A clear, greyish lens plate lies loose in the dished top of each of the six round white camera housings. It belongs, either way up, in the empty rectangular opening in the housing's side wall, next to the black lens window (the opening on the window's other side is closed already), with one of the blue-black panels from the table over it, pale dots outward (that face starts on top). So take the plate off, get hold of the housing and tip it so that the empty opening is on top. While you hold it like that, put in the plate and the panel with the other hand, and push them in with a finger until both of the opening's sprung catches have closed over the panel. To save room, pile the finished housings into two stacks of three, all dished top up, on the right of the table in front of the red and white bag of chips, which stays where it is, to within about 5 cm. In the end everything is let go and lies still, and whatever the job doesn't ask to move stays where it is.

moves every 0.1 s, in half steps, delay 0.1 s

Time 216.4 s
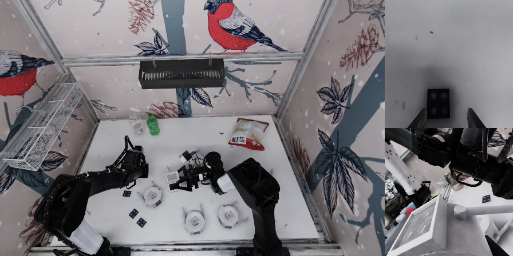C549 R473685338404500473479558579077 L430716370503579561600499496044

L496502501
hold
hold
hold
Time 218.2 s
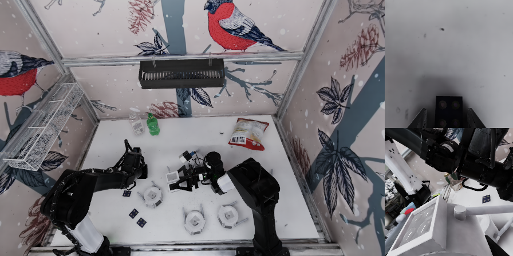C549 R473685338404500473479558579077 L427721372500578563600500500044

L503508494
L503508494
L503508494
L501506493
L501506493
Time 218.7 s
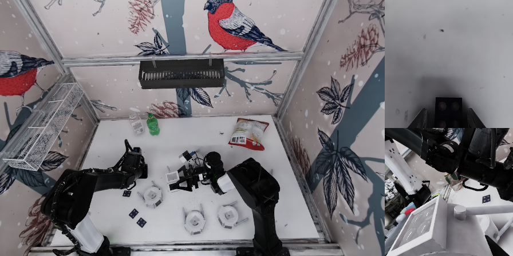C549 R473685338404500473479558579077 L427721372500578563600500500044

L501506493
L501506493
L500506494
L499506493
L499506493
L499506493
L499506493
L499506493
L499506493
L499506493
L499506493
L500506494
L500506494
L499506493
L499506496
L499504496497500500478
L499504496497502500478
L499504496497500500488
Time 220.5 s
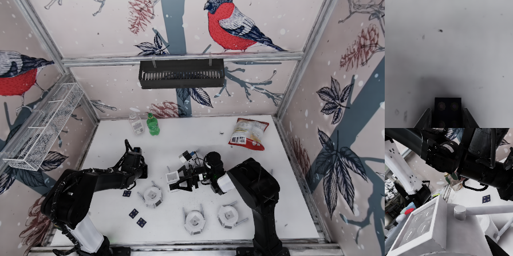C549 R473685338404500473479558579077 L427721372501578563600500499030

L499504496
L499504496
L499504496
L499504496497500500506
L499504496
L499504496
L499504496
L499504496
L499504496
L499504496
L499504496
L500486494
L499468493
L513440482496514501500
L527416479499528499500
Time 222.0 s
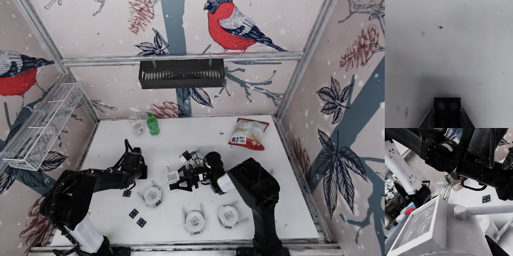C549 R473685338404500473479558579078 L427721370501580560600501498027

L545392483506540497500
L559372494516546493500
L571360502521550490500
L576358502524552490500
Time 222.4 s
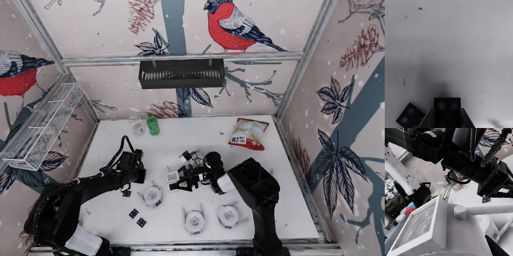C549 R473685338404500473479558579078 L431713361510585551598500480027

L578360498524552490500
L578364492521552490500
L579364491523552489500
L579364488523552489500
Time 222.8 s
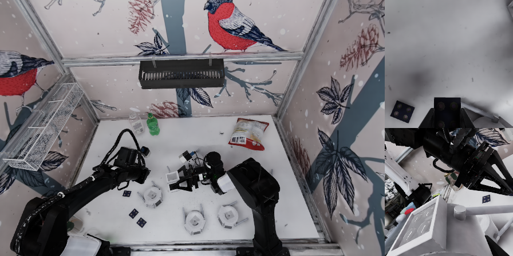C549 R473685338404500473479558579078 L440700357526585547589498455027

L580364484523552489500
L580364481523552486500
L580364478523552486500
L580366475523552486500
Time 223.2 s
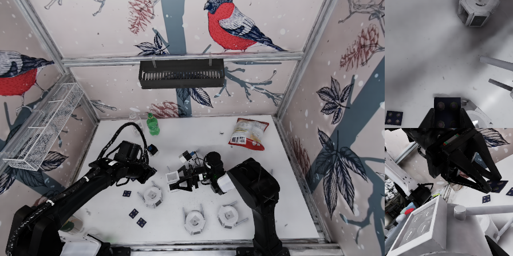C549 R473685338404500473479558579078 L450688351539584538575495434027

L583368470523552486500
L586372467522552483500
L582392468521548484500
L573412474518540484500
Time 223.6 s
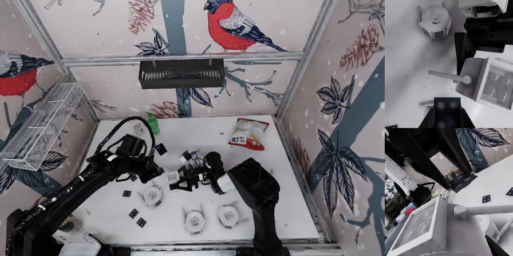C549 R473685338404500473479558579078 L461676344550582527555495416027

L565428483518532484500
L554434494518524484500
L545446502518520484500
L540452511520518483500
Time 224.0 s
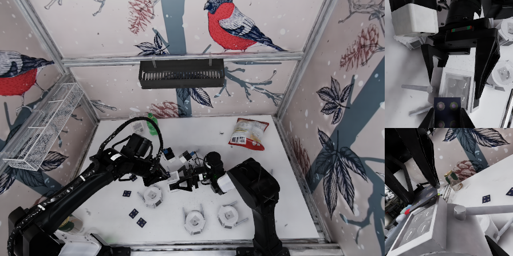C549 R473685338404500473479558579078 L468673338554582517540493409027

L535458515520516483500
L533462515520514483500
L533464515520514483500
L534468514520512483500
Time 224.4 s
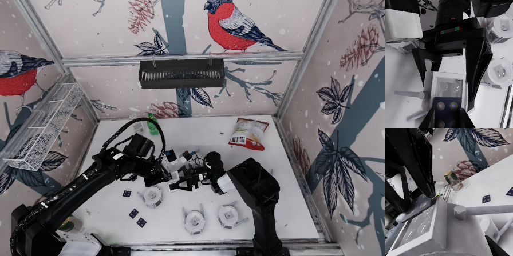C549 R473685338404500473479558579078 L470674337555582513534493406027

L535470515520512483500
L534468517520510483500
L531466517518508484500
L527466518517506483500
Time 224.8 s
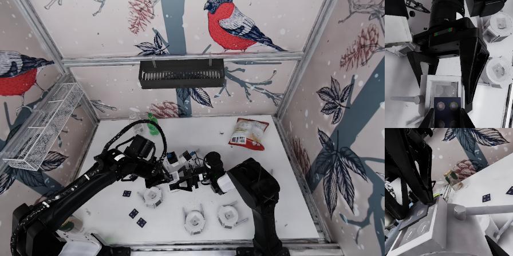C549 R473685338404501473479559578078 L471675337557581512529494405027

L527466518515504484500
L526466517515504484500
L523466517514504486500
L523466517514502486500
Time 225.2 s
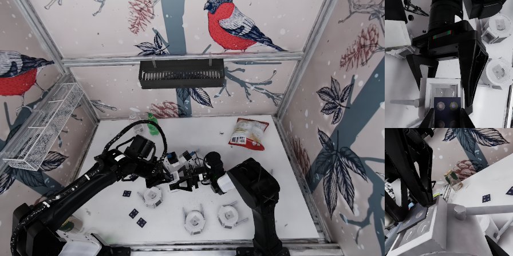C549 R473685338404501473479558578078 L472675337558580512528494404027

L519468515514502489500
L513472515511500491500
L506478511508500494500
L503482508507498496500
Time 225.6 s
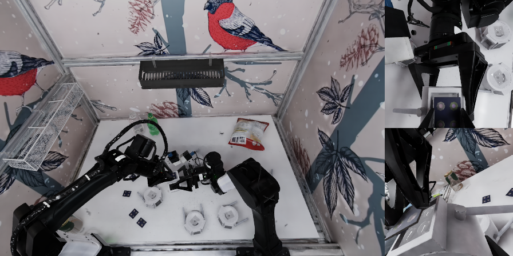C549 R473685338404500473478558579078 L474673338561578514526497404027

L500484506
L500486503
L499488501
L499492501
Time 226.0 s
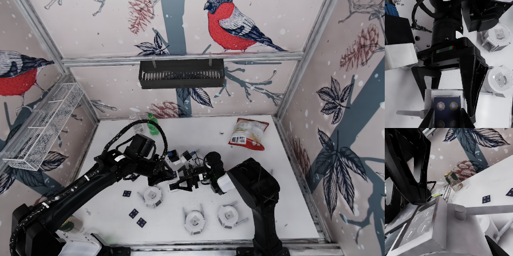C549 R473685338404500473478558579078 L475672339562577516526498404027

L499496501
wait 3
L497508500496500504500
L497514500494500506500
L497518500492500509500
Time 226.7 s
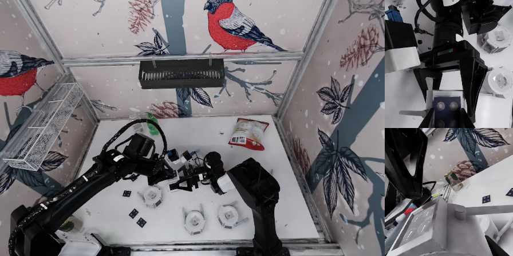C549 R473685338404500473478558579078 L475670339563576517526499404027

L496528499492500509500
L494536497492500509500
L494536497492500509500
L494536497492500509500
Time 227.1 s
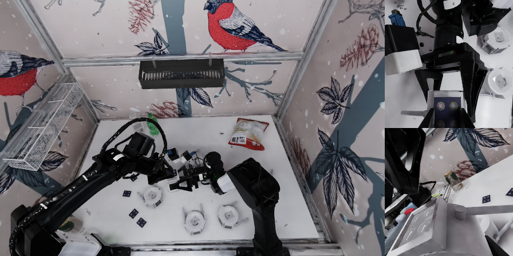C549 R473685338404500473478558579078 L475669339563576517526499404027

L494536497492500509500
L494536497492500509500
L494536497492500509500
L496532496493500507500
L494524494494500506500
L496510496
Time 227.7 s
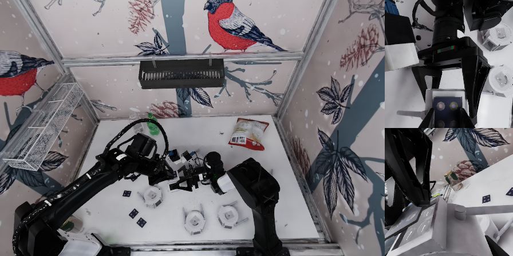C549 R473685338404500473479558579078 L475673339561578515527497404027

hold
hold
hold
L500500500500500500514
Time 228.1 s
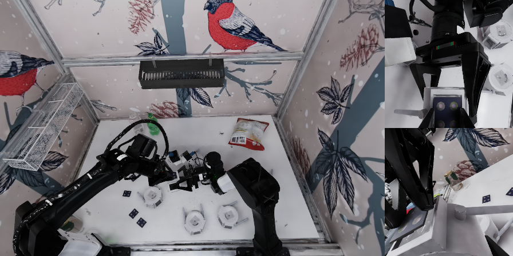C549 R473685338404500473479558579078 L474674339560579514527496404027

hold
hold
L500500500500500500491
L500500500500500500491
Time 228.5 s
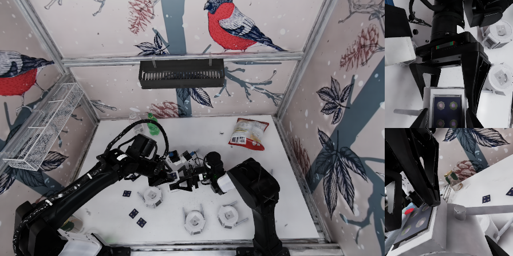C549 R473685338404500473479558579078 L474674339560579514527496404038

L500500500500500500495
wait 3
L500492500
L499484499
L500482500496496513500
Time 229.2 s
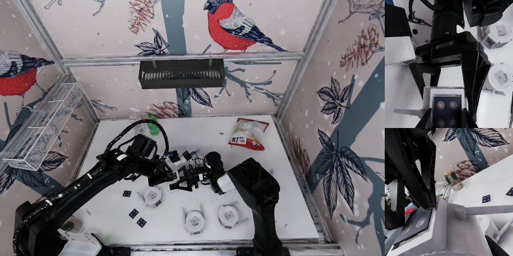C549 R473685338404500473479558579078 L474674339560579514527496404032

L501476504493490524500
L504478510492486531475
L497492506489482537475
L487504502489482531488
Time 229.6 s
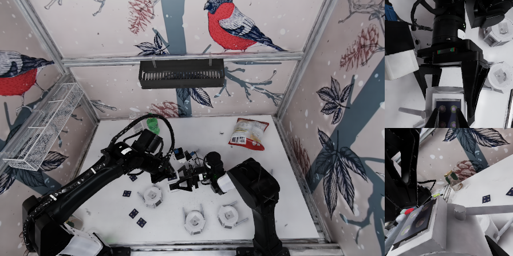C549 R473685338404500473479558579078 L476671339553584513528497404019

L483506497492486520500
L482502496494490511500
L489494500499492504500
L496492501499494501500
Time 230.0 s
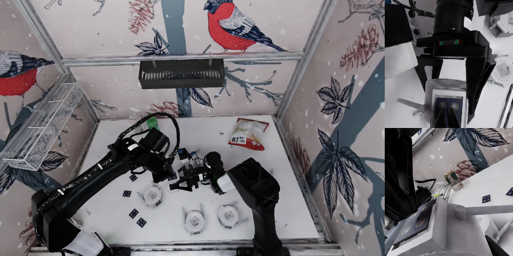C549 R473685338404500473479558579078 L475673339541590511533497406004

L499490504
L500488503
L500492503
hold
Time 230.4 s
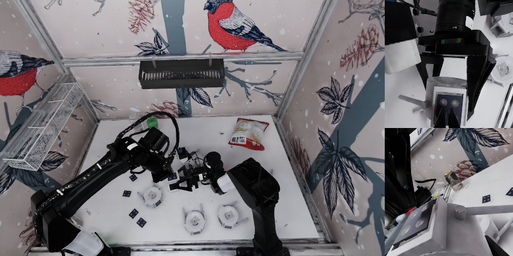C549 R473685338404500473479558579078 L474672339541591512535496406004

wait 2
L503506503
L506514503
L506520503
L504526504
R500492500504500501490 L493544496497498506500
